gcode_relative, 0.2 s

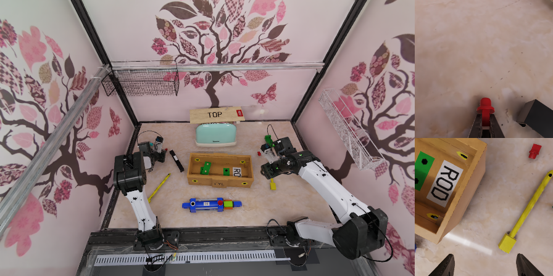R 259 -225 159, 33 15 -93, 39 -92 -1, 62. L 486 338 18, 74 -30 -60, -37 -93 1, 6. Camera -128 71 888, 64 -1 -77, -2 -100 -1

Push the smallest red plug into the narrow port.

T1 G91 G1 X8.5 Y8.0 Z4.3 A0.2 B1.3 C-2.8 S62.4
T2 G91 G1 X-1.2 Y-1.1 Z5.2 A0.0 B0.0 C0.0 S0.0
